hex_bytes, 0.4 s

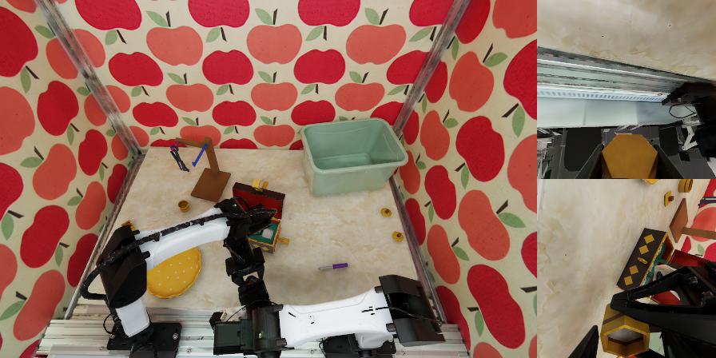R -48 728 186, -17 67 72, -28 -73 62, 57. L -51 745 200, 27 79 -55, 94 -9 33, 42. Camera 885, -1 79 61, 100 1 0

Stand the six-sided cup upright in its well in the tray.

7FF7FC7FB80080080063C800800800800800800FFF
